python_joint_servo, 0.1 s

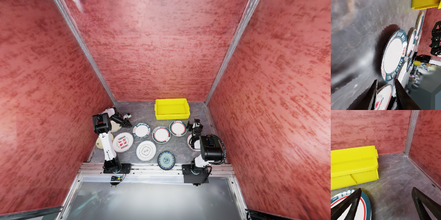R joints -2 89 14 63 7 5, 370 -338 123, 96 -15 -22, -16 -99 -4, 91. L joints 15 135 99 -84 45 40, 362 281 53, -16 -77 -62, -13 -60 79, 34. Camera -129 -65 924, 63 0 -78, 1 -100 1
right.servo_j([-0.033, 1.561, 0.241, 1.101, 0.118, 0.095])
right.gripper.move(0.091)
left.servo_j([0.267, 2.360, 1.729, -1.464, 0.777, 0.701])
left.gripper.move(0.034)

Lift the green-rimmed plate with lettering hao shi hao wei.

left.servo_j([0.259, 2.388, 1.670, -1.367, 0.786, 0.681])
left.gripper.move(0.033)
